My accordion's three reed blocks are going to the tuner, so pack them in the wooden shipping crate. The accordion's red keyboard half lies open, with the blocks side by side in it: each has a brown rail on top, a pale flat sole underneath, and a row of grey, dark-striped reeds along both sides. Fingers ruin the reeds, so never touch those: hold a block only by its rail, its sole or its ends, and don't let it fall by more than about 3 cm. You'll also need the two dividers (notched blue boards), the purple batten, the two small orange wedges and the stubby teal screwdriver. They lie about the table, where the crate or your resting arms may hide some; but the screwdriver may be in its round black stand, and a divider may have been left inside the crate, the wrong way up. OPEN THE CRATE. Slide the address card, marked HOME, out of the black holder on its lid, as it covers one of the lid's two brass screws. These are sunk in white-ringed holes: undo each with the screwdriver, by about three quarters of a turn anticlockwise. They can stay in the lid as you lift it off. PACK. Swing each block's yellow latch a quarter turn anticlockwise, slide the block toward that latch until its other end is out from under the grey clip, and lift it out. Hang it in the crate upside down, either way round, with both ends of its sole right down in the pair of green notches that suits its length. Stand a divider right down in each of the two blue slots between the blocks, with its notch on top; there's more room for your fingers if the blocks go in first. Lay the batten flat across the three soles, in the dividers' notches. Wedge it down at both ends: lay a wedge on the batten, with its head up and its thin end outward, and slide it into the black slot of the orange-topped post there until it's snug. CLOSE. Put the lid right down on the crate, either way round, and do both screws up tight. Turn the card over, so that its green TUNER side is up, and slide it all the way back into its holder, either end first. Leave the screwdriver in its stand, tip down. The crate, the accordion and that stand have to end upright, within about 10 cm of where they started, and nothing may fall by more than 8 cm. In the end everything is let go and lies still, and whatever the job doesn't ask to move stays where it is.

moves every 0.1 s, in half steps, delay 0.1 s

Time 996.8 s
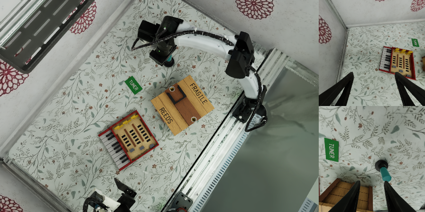C580 R505726341494600503563502578052 L454695210441562553566498575089

R408516473521522521506
R404530474520522523506
R404542477520522523500
R405552479520522523505
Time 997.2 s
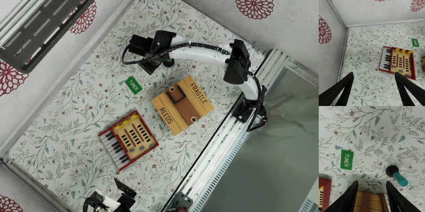C580 R493727334485598513568501573059 L454695210441562553566498575089

R405556479520522523505
R408558479520522523500
R431544490516518518500
R435538495514516517500
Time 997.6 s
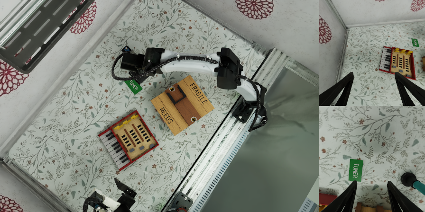C580 R482735328479595522573500569063 L454695210441562553566498575089

R441530498513514518500
R439532497513514518500
R448536495513512515500
R451532492512510514500
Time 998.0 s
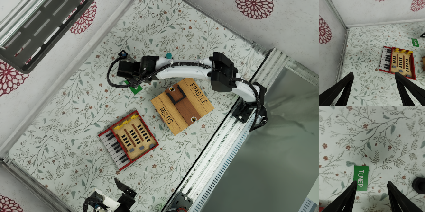C580 R476740327475593528576501565063 L454695210441562553566498575089

R458522494509508513500
R460518500508508512500
R463516500508508512500
R465520499508506509500
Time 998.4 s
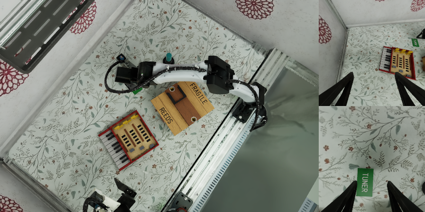C580 R473742326473591531577501563063 L454695210441562553566498575089

R466524495507506508500
R466524495507506508500
R470518496507504508500
R476514500507504508500
